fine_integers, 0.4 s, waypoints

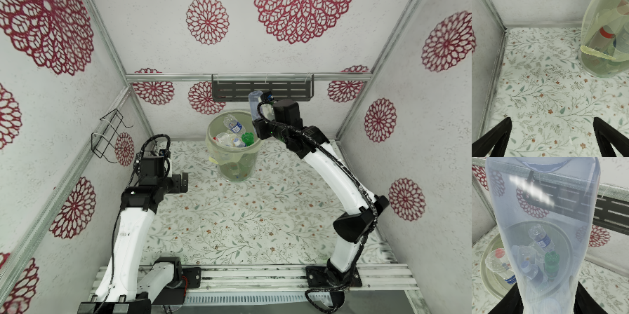R 454 -31 409, 84 36 -40, 42 -91 5, 51. L 289 303 268, 69 0 -72, -1 -100 -1, 93. Camera -119 64 892, 64 0 -77, -1 -100 -1
45373,-3104,40893,-24161,-5719,-15946,5087,28869,30328,26783,-29114,133,-11740,9336

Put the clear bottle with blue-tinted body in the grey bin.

52105,371,41120,-20525,-6654,-18890,1071,28872,30328,26800,-29112,132,-11745,9354
